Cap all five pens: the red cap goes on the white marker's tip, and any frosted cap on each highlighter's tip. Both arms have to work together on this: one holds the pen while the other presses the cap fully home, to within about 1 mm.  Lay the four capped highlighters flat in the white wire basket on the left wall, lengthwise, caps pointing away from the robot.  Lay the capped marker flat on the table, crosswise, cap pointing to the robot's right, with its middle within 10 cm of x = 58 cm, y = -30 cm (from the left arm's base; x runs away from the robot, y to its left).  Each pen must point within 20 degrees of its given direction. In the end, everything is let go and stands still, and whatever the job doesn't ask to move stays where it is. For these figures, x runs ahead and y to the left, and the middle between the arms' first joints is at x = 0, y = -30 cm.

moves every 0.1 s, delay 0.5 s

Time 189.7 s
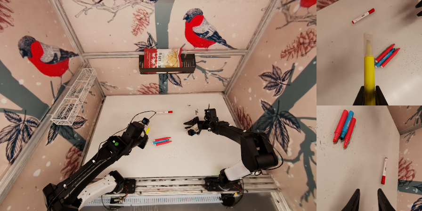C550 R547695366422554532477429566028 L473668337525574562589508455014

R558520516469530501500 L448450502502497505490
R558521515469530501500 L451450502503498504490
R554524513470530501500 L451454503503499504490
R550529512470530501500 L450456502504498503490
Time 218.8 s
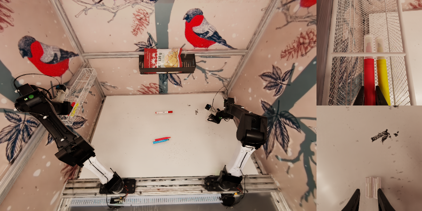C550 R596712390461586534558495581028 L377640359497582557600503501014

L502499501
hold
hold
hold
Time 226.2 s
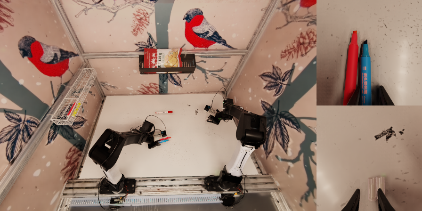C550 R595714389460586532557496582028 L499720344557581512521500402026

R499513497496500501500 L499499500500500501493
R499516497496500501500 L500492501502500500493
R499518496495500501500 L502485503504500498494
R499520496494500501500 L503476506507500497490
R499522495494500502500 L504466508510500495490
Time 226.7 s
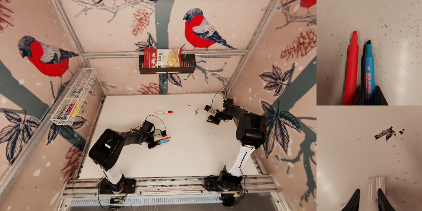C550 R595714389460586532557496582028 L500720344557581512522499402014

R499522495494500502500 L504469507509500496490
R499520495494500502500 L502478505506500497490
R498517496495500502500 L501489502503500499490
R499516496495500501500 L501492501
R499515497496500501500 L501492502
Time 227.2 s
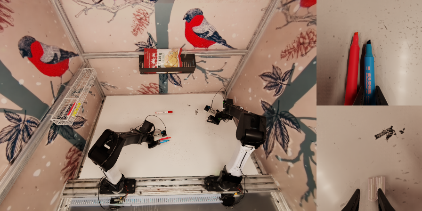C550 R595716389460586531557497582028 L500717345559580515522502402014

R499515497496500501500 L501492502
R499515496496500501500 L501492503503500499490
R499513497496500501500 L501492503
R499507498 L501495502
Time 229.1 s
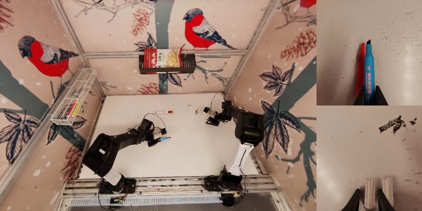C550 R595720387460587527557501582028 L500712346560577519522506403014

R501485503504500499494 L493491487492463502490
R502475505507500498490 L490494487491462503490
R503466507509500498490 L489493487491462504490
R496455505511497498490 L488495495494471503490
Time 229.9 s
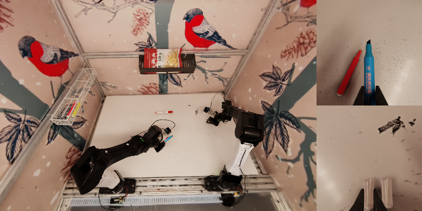C550 R595720388459587527557501582014 L507701336547580538562501422014

R445472487528471501490 L494497505501496501490
R446471491531470502490 L496497504
R447469493533470503490 L498497502
R447467494534470503490 L499498501
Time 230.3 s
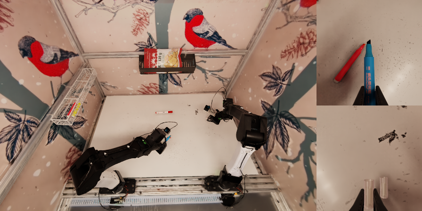C550 R591711385459585532551493586014 L505700335540581542573499432014

R446466493534470503490
R445467492534470504490
R445467491534470504490
R445468490534471505490
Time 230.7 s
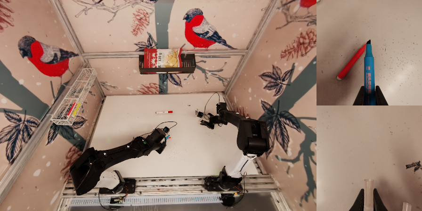C550 R574711377449580532526479594014 L504700336538581544575500434014

R445467490533471505490
R445467489533471505490
R445466489534470506490
R446467486533470506490
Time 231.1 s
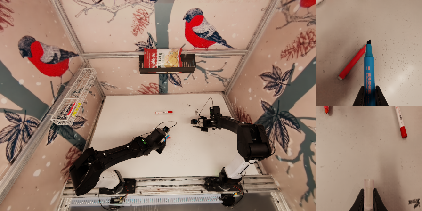C550 R558709371438572532500459591014 L504699336538581544575501434014

R446467485533471506490
R453471485528475506490
R459475485523479506490
R468481485517484506490
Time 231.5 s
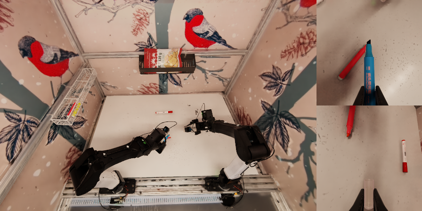C550 R542707366428564527476441577014 L504699336538581544575501434014

R473485485512487506490
R482487490509491505490
R489487495507494505490
R494487498507496505490
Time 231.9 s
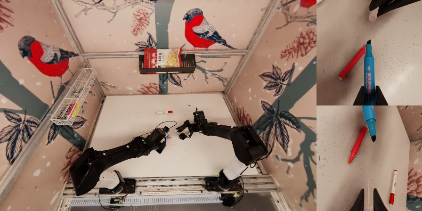C550 R527703360420557520460426555014 L504699336538581544575501434014

R495486499506496505490
R495486499506496505490
R495487499506496505490
R496488499505497504490
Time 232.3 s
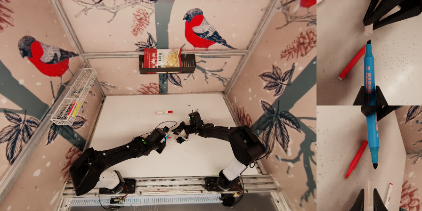C550 R522703357418556515457424548014 L504699336538581544575501434014

R497490499504498503490
R498492500503499502490
R499492500503500502490
R499493500
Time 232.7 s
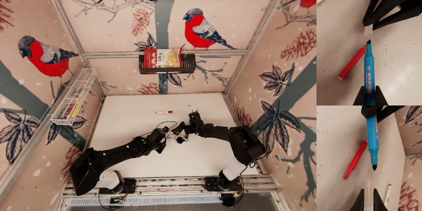C550 R521702356417554515457422546014 L504699336538581544575501434014

R499495500
R499498500
hold
hold
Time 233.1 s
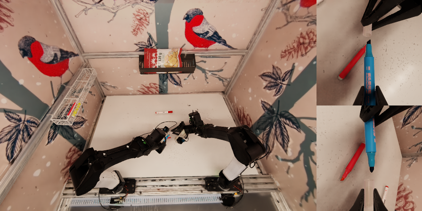C550 R521701356416552515458420543014 L504699336538581544575501434014

hold
R501501498499500499490
R501500496
R501500496
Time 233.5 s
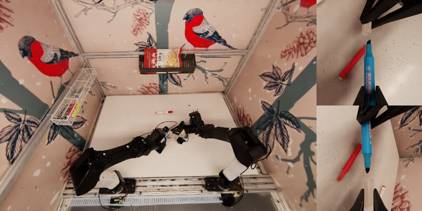C550 R520700356415550516459418541014 L504699336538581544575501434014

R501501496
R501502498
R502503498
R502503499
R502503499
R502503499
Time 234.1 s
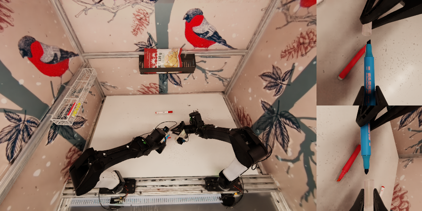C550 R520699356415550516459418540014 L504699336538581544575500434014

R501502499
hold
hold
hold
hold
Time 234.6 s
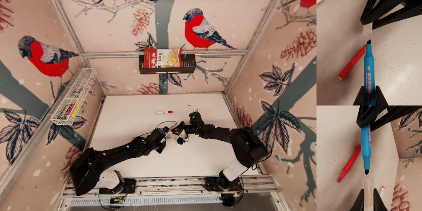C550 R520699355415551515459419541014 L504699336538581544575500434014

R497501498501498499490
R494500495501497500490
R491500492501496500490
R489499491501495500490
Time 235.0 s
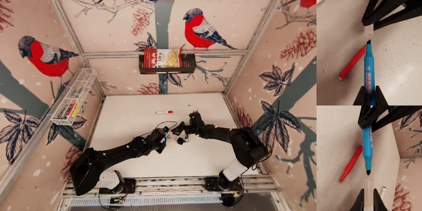C550 R520700355415551515458419542014 L504699336538581544575500434014

R489500490501495500490
R489500490501495500490
R489499490501496500490 L502498502501500499490
R489499489501497500490 L504497503501500498490
R486496482500493502490 L512486510506500493490
R483493476498489505490 L521476517509500488490
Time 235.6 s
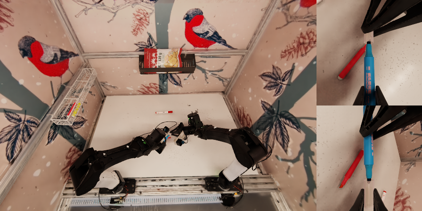C550 R517700352415551511457419540014 L504700336538581544575500434014

R481490467496484508490 L529463523513500483490
R477488457494480510490 L537451529517500478490
R476487451492477511490 L542442533520500475490
R475486444490475512490 L546434535523501472490
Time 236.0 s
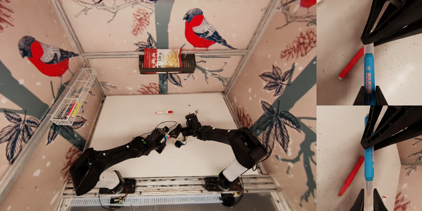C550 R515699349415552510455420539014 L504699336538581544575500434014

R475486445490475512490 L546434535522501472490
R476486445490475512490 L546434535522500472490
R476486445490475512490 L545434535522501472490
R476486445490475512490 L545434535522501472490
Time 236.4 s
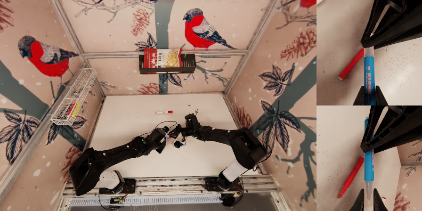C550 R514699349415552509455420539014 L504699336538581544575500434014

R476486445490475512490 L546434535522501472490
R476486445490475512490 L545434535522501472490
R475486445490475512490 L545434535522501472490
R476486445490475512490 L545434535522501472490
R482490463494483508490 L532456524516501481490
R488494480498490505490 L519478514509501490490
R494498490500495503490 L509490506504501495490
R500501500501499500490 L500501499500501501490
R500501500501499500515
R500501500501499500515 L500501499
R505499501501499500512 L499501497
R510497503 L497501495
R523494510501502500500 L487489488501498501490
R534491517501505501500 L477478480502496502490
R542491521500508501500 L457467483504492503490
R547496521497510500500 L442461491505488505490
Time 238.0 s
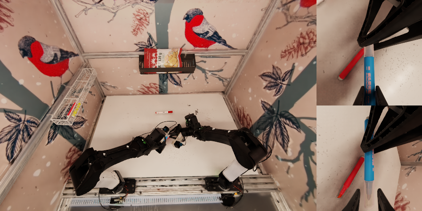C550 R515699349415552509455420539028 L504699336539581544575500434014

R550499520490514500500 L431463499503486507490
R553498521485517501500 L426465505502486510490
R556498524481520501500 L428461508502487510490
R556494527480522502500 L430460506502490510490
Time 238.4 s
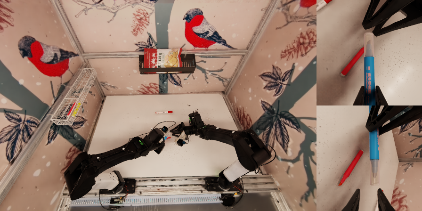C550 R524696355416552517458419540028 L501691333541578548576500435014

R556493528479522503500 L433460504502492509490
R556497526477523503500 L436461502501494508490
R557503525475523504500 L440461501500495507490
R557507524474524504500 L443460501500497506490
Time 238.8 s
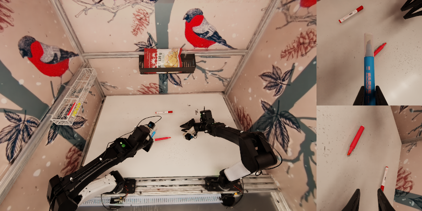C550 R542697363422556528466425557028 L480676336531575559586505449014

R558508524473525503500 L446460502500498505490
R559508525474525502500 L449460503501499504490
R560508525474526502500 L452461505501501503490
R561510524473527502500 L454462507501501503490
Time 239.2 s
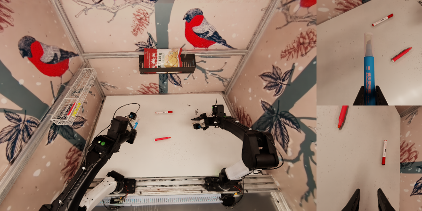C550 R561693374430560538484435574028 L456660340515572568593513465014

R558515521472527502500 L453462508502501502490
R554519519472527503500 L452463508503501501490
R541533513472527503500 L448470508502499501490
R530545509472528503500 L448473507503499502490
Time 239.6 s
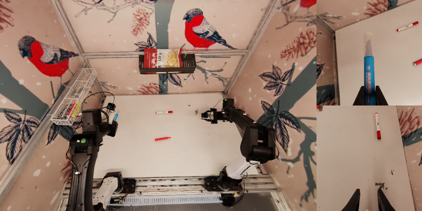C550 R580692384440567543507451587028 L433643342501568573596520481014

R515552503475525502500 L450482507498498503490
R509553503479523502500 L451488507494497505490
R504541504485518501500 L451495507491496506490
R501534503489513501500 L448501504489494506490
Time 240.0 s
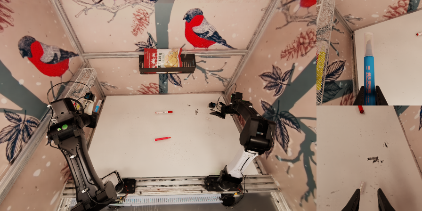C550 R597694393451576543531470590028 L411630345490566574597524491014

R501526502492508500500 L449506500488492506490
R502520501495505500500 L452509498489491506490
R502517499496503501500 L466510497491493504490
R501516499496502501500 L476509496492495503490
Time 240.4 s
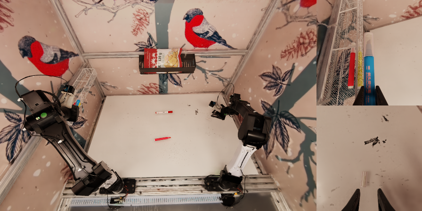C550 R601706394459584536551489585028 L392623348481566573595530497014

R500515498496501501500 L488506497495498501490
R500515498497501501500 L494504498497499500490
R500513499 L498505498
R500509499 L499505499
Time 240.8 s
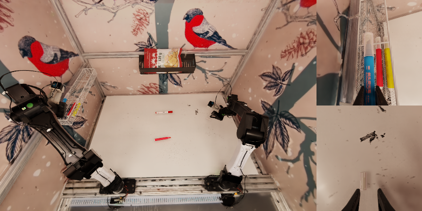C550 R601708395462585536557491582028 L375624349470571564593537503014

R501504500 L499504500
L500504500
L499504500
L499503500
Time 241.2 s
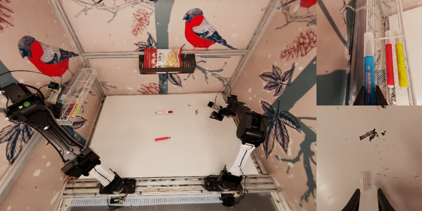C550 R601711394461586534558493581028 L372624348467572562592539503014

hold
hold
hold
hold
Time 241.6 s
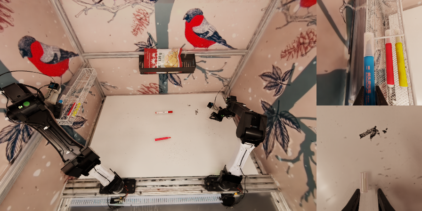C550 R601712394461586534558494581028 L372625348468572561592538503014

hold
hold
R498500501499499500500 L500507500498500498490
R496501502 L500513500496500496490
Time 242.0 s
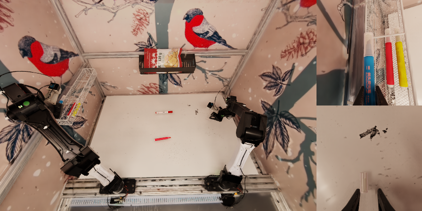C550 R601712394461586534558494581028 L372625348468573560593538503014

R497501502 L500519500494500494490
R498500502 L500523500493500493490
R498498503 L501524500492500493490
R499498503 L502524499492500493490
R499498503 L502521509494500495490
R499497503 L503517518496500496490
R500496503 L503515527498500498490
R500497502 L501512533
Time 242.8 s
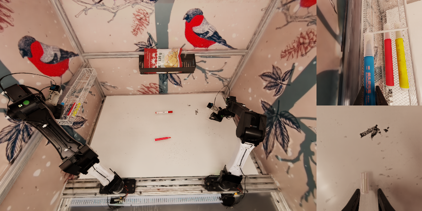C550 R601713394461586533558495582028 L371630348472578556594533502014

L499507535
L497503535502498502490
L497502535503498503490
L497502535503498503490
